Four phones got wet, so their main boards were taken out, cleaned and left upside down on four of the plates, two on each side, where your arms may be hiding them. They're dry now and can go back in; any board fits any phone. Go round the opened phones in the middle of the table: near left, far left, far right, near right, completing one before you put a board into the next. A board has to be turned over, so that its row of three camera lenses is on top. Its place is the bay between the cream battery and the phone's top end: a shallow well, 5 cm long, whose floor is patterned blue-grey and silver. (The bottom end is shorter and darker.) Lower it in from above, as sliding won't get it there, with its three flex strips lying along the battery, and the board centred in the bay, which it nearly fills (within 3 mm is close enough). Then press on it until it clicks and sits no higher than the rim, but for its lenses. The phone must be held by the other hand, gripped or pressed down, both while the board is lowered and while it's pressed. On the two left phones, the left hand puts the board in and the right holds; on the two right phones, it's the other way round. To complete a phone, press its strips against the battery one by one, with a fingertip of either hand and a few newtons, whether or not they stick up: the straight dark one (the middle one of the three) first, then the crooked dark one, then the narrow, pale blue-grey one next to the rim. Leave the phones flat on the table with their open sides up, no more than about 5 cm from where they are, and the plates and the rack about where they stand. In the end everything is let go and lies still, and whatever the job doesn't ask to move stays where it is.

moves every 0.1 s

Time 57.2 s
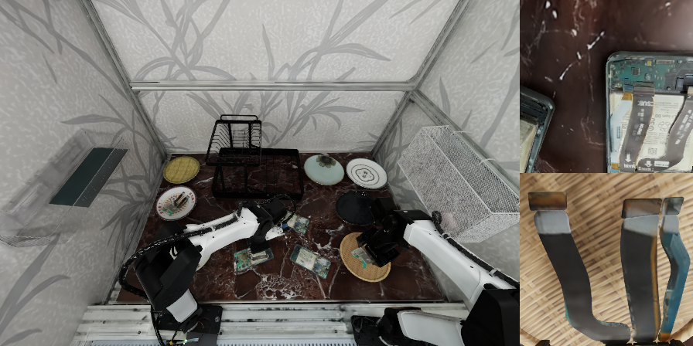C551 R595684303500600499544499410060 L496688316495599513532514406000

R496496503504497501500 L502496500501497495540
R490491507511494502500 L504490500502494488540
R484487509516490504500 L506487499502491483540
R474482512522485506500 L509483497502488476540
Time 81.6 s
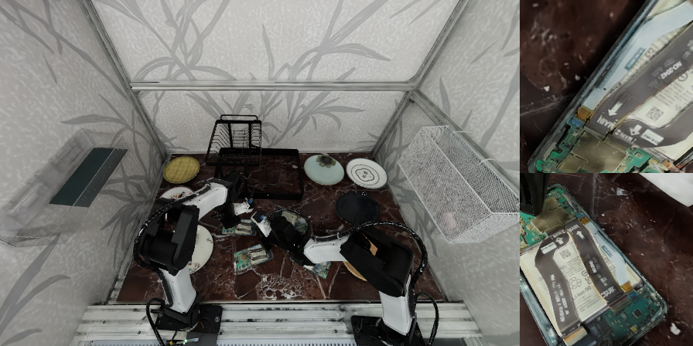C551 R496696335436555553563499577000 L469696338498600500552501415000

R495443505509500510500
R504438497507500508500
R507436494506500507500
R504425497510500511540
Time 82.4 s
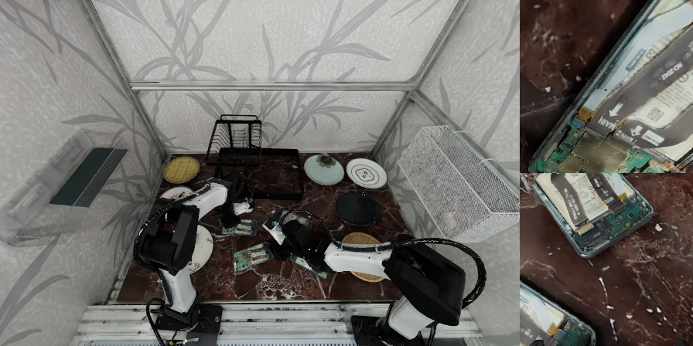C551 R511691322444569546563499578074 L469696338498600501552501415000

R491426508516500518529 L503496500501504500500
R494425506516500519513 L505493501501508500500
R492429508516500518505 L506491501501510500500
R490434510515500518500 L510491501502515501500
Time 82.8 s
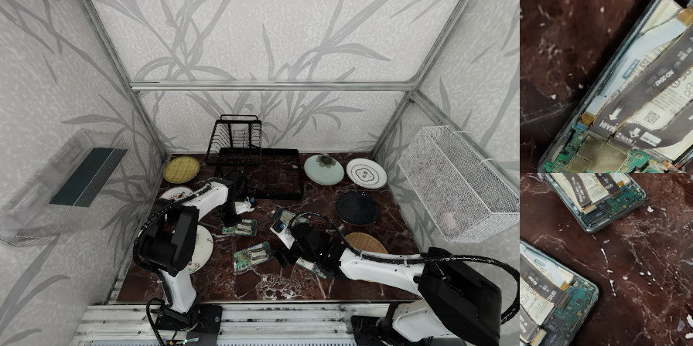C551 R516687318444569546563499578094 L470695339499600503549503413000

R482435517516500518500 L512493499503518501500
R477440521516500518500 L514496498503522502500
R477443521516500518500 L514498500504524502500
R476441522516500519500 L515501502504525502500
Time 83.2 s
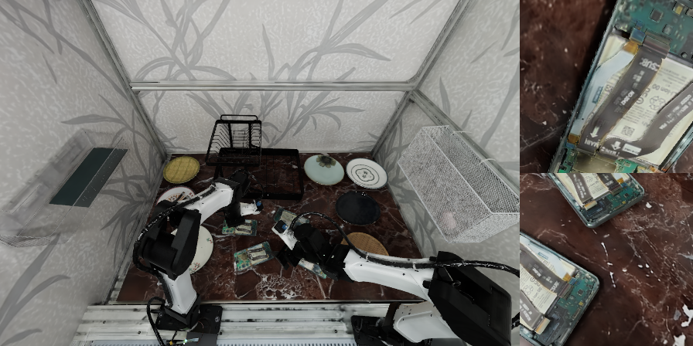C551 R518685316444569546563499578094 L476693339499600507529507405000

R475441523517500519500 L515501503505526502500
R476442522516500519500 L514503503505525501500
R477447521515500517500 L513504503504522501500
R480456519513500515500 L509505502503518501500
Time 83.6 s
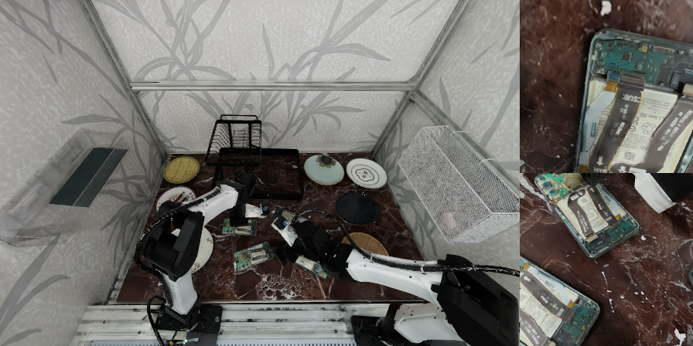C551 R516679318440563550563499577094 L480693341500599512510512401000

R484467514510500512500 L507507500502515502500
R489478510508500509500 L505510498501513502500
R492484507506500506500 L505512497501512502500
R494488505504500505500 L504514496500511502500
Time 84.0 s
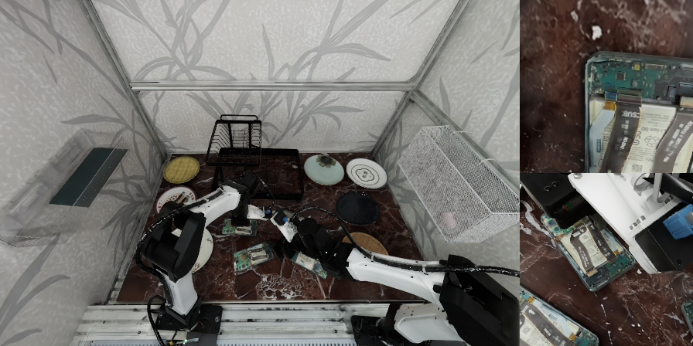C551 R513672321435554554563499577094 L483693341502599515497515401000

R496492503503500503500 L501513496499509502500
R497496502 L499512496499506502500
L498512495498504502500
L497512494497503502500
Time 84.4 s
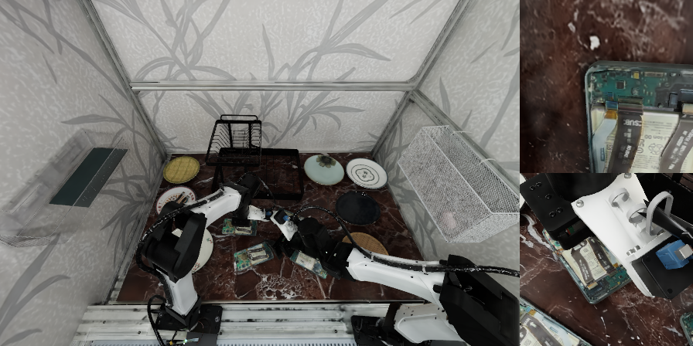C551 R512670322434551555563499577094 L484693342502599517493517402000

R500502499 L497511494497503502500
R500503499 L497511493497502502500
R501503499 L497510494497502502500
R501503499 L498508495497501502500
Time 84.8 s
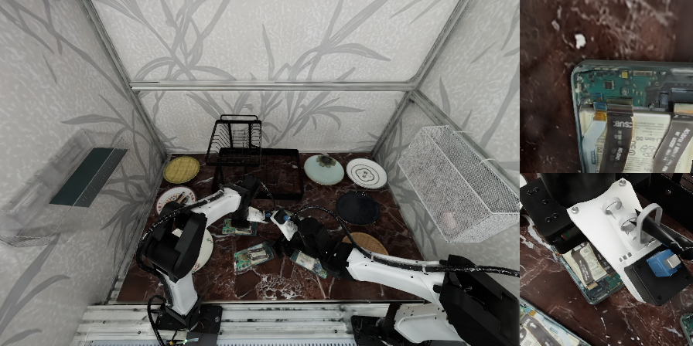C551 R512670322434551555563499577094 L483695341502599515491516402000

R501503499 L499506498
R501503499 L500504498
R501502500 L500502499
R501502500
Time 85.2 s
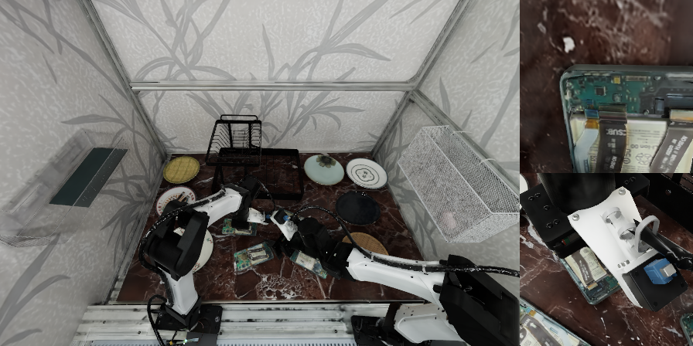C551 R512670322434551555563499577094 L483696340501599514490514401000

R501503500
R500502499
R500502499 L501503501
R500502499 L501506502501499499500
R501502500 L501510501
L501512501500498499500
L497517492496498501500
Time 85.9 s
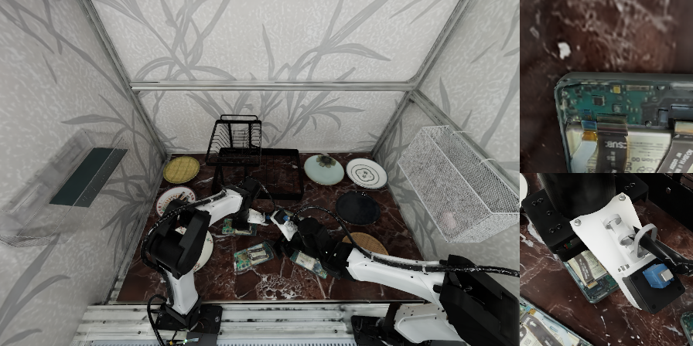C551 R512670322434551555563499577094 L483698340501599514490514402000

L494520484492498503500
L492522481491498504500
L491525478490498504500
L492524480491498504500
L492522482491498503500
L493521483492498503500
L493520483492498503500
L497501493496498501500
L502481502501498499500
L501480498
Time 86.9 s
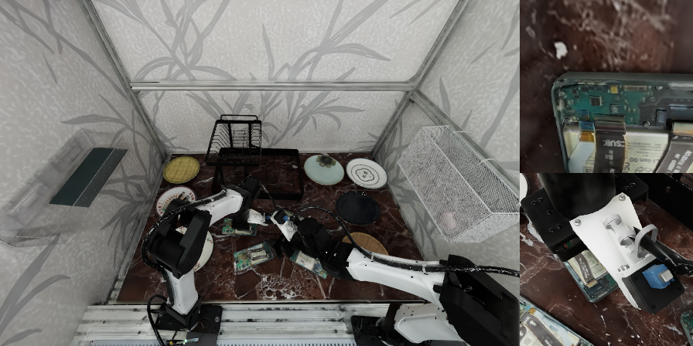C551 R512670322434551555563499577094 L483698340500599513490513401000

L501480496
L500484491502498498500
L500486489502498498500
L499488488502498498500
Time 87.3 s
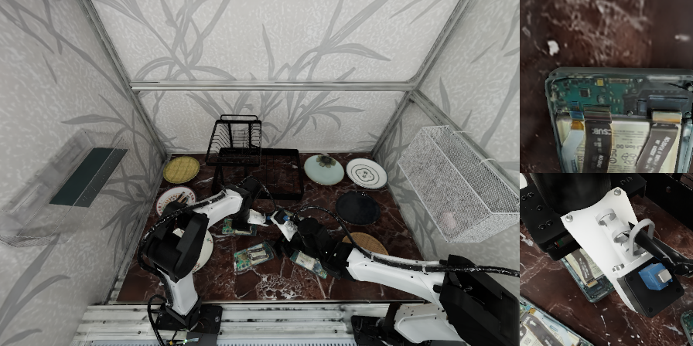C551 R512670322434551555563499577094 L483696338500599513490513401000

L499493489
L499496491502498498500
L499497493502498498500
L500497495503498498500
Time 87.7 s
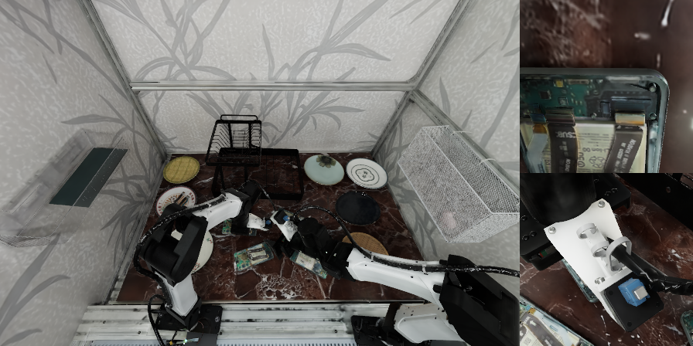C551 R512670322434552555563499577094 L482697334499599511490511401000

L502495497503498498500
L502493499504498497500
L502491501504498497500
L501491502504498497500
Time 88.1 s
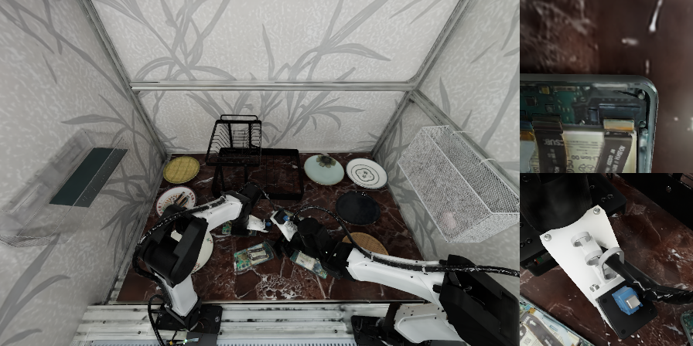C551 R512670322434552555563499577094 L483698333500599512489512401000

L501491502503498498500
L501491502503498498500
L501491501503498498500
L500492501502498498500
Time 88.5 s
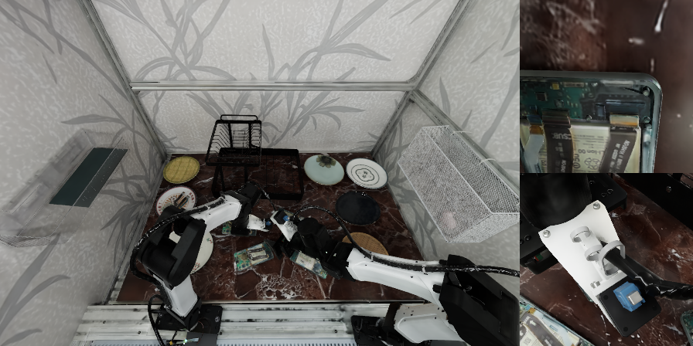C551 R512670322434552555563499577094 L483697334501599514491514401000

L500495500
hold
hold
hold
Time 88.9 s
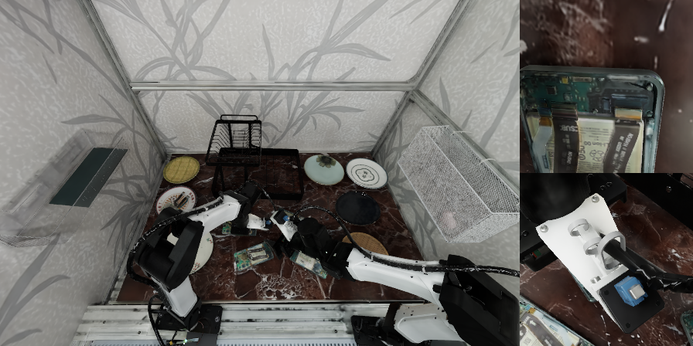C551 R512670322434552555563499577094 L483696334501599515492515402000

L500505499
L500508499
L500511499
L500513500
L497517494496499502500
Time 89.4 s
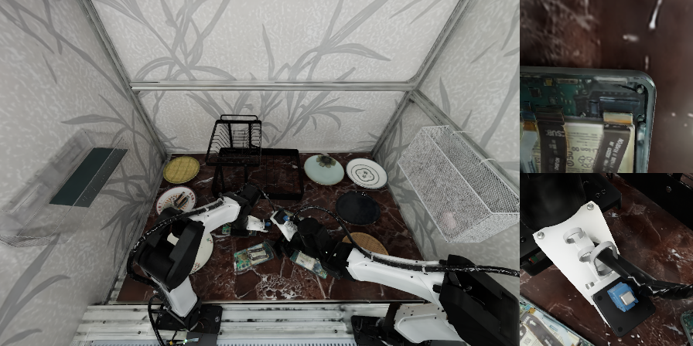C551 R512670322434552555563499577094 L482697333501599515492515401000

L494521486492500504500
L493522484490500505500
L492523483490500505500
L493521485491500504500
L494520486492500504500
L494519487492500504500
L494519488492500504500
L499500497497500501500
L503481505501500499500
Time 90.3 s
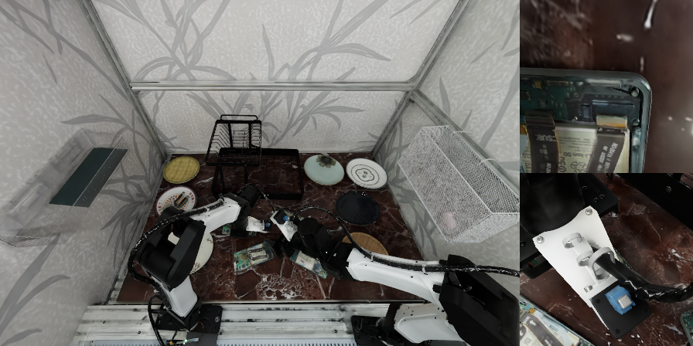C551 R512670322434552555563499577094 L482698332500599514492514401000

L504480510
L505479516
L505486521
L503495519
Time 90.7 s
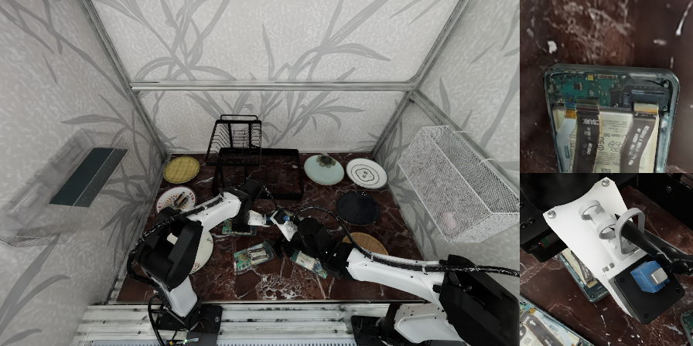C551 R512670322434552555563499577094 L484692337502599517493517402000

L500502517
L499507512497501502500
L499509510497502502500
L500509509497502501500
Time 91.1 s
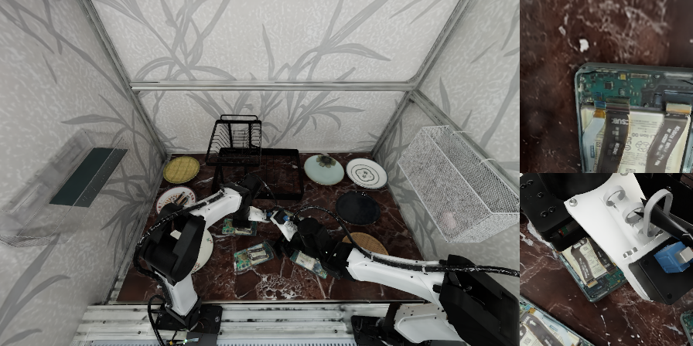C551 R512670322434552555563499577094 L484693340502599516494516402000

L500510510
L500511511
L501511511
L502509511
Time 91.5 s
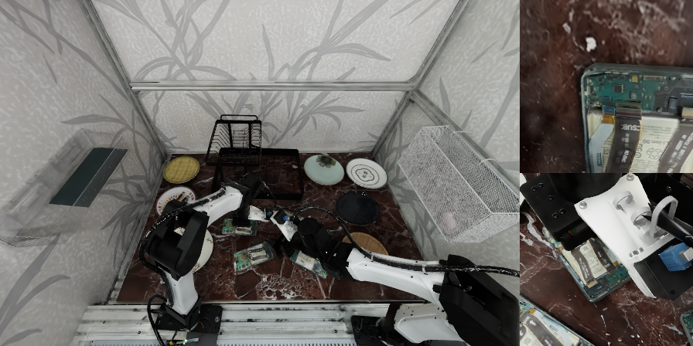C551 R512670322434552555563499577094 L484695342501599515493515401000

L502507509
L502505507
L502505506
L502505506
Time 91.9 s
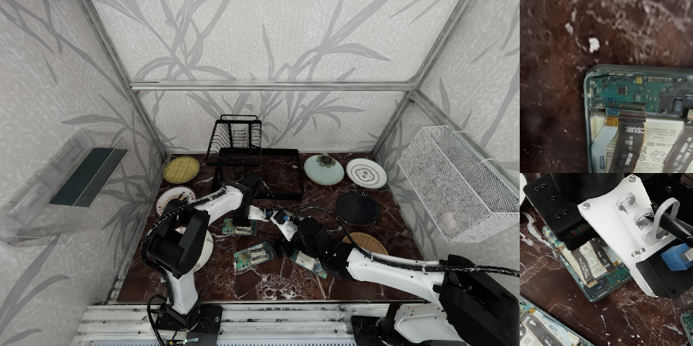C551 R512670322434552555563499577094 L484695342500599515493515401000

L502505506
L501504504
L501503502
hold
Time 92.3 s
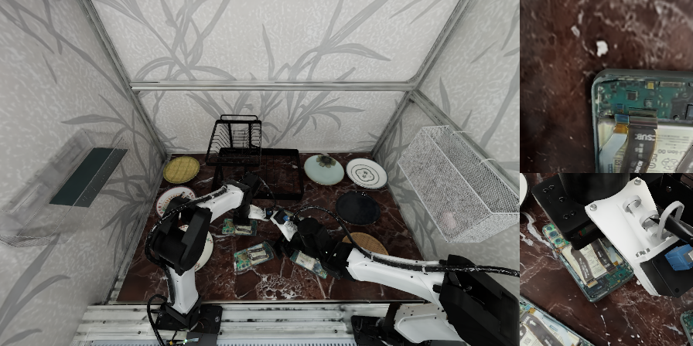C551 R512670322434552555563499577094 L484696344501599514492514401000

hold
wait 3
L499504500
L499507501
L499510501
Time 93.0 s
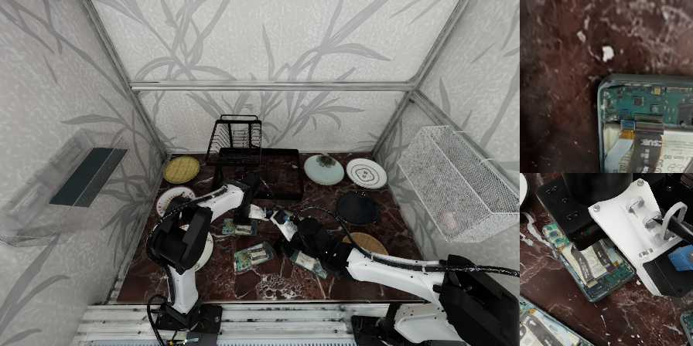C551 R512670322434552555563499577094 L484697344501599514492514401000

L498512500
L494518491496499502500
L490523481492499504500
L489524477490500505500
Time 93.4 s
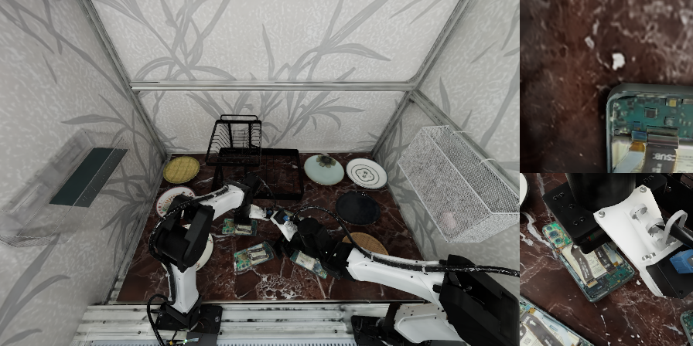C551 R512670322434552555563499577094 L485698345502599515492515401000

L488527474488500506500
L489525476490500505500
L489524477490500505500
L489523478490500505500
L490522479491500505500
L494502488496500503500
L498481498500499501500
L498469498
L498459498
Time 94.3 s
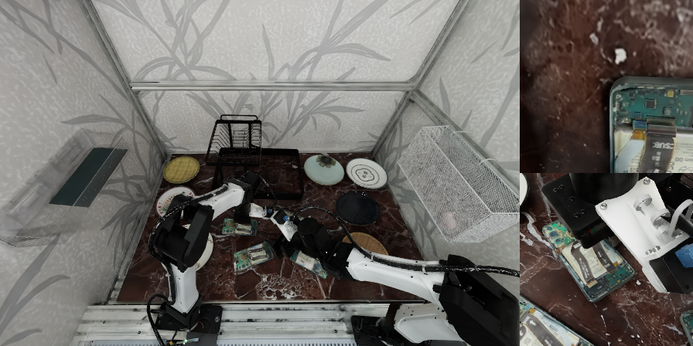C551 R512670322434552555563499577094 L485697346501599514492514401000

L498466497
L496476493
L495486492
L496490493
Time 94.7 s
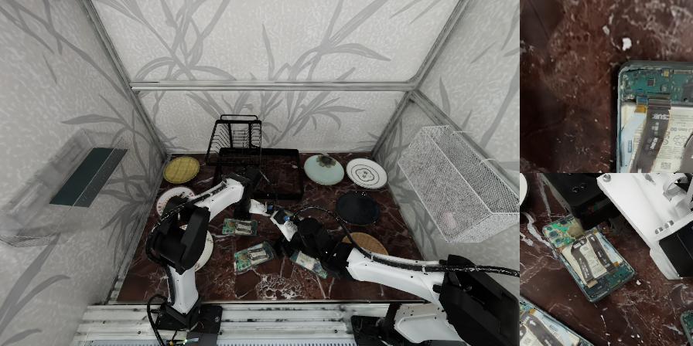C551 R512670322434552555563499577094 L485691346501599513492513401000

L497490495
L497489496
L498490497
L498493498
